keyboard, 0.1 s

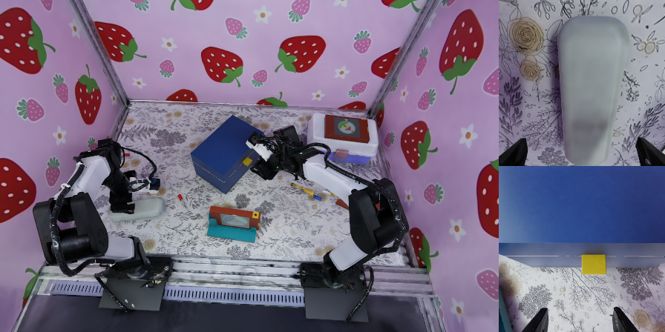R 38 766 521, -57 72 40, 59 1 81, 52. L -388 824 415, 0 100 3, 18 3 -98, 89. Camera 911, 1 83 56, 100 -1 0

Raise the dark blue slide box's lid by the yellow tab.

R> a3 f3 w3 L> r1 w1
